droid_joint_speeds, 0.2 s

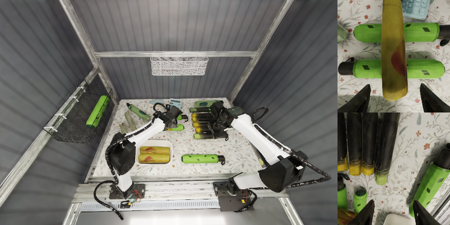R joints 18 87 81 -76 4 97, 276 -223 175, 15 -2 -99, -97 -21 -15, 54. L joints -40 107 87 -43 -21 -34, 389 60 134, 56 1 -83, -1 -100 -1, 66. Camera -53 57 795, 63 -1 -77, -2 -100 -1

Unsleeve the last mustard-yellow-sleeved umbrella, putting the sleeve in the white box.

[0.00, 0.00, 0.00, 0.00, 0.00, 0.00, 0.40, 0.11, 0.24, 0.00, 0.25, 0.05, 0.08, 0.26]
